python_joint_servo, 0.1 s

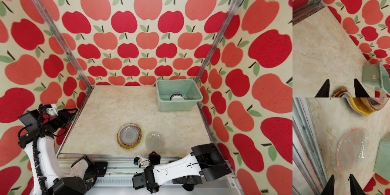R joints 103 87 46 -63 39 23, 63 -102 65, 65 -5 -76, 75 -9 65, 26. L joints 43 53 57 -45 43 -26, 263 385 266, 86 -14 -49, 32 -60 73, 40. Camera -53 -54 793, 63 0 -77, 0 -100 0
right.servo_j([1.791, 1.511, 0.808, -1.102, 0.682, 0.402])
right.gripper.move(0.026)
left.servo_j([0.745, 0.932, 0.986, -0.792, 0.755, -0.448])
left.gripper.move(0.040)

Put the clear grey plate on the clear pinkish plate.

right.servo_j([1.791, 1.514, 0.808, -1.119, 0.677, 0.407])
